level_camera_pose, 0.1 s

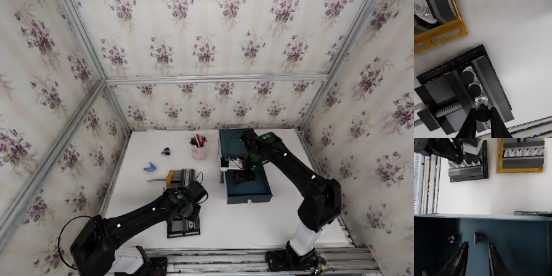R 110 712 393, -47 87 -16, -5 15 99, 24. L -87 822 296, 7 97 23, 94 1 -33, 15. Camera 904, -1 75 66, 100 2 0
R527678348453587484495515599024 L478706324507597523594501467015

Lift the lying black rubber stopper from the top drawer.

R528678347454587483495517598025 L478706324507597522594501467000
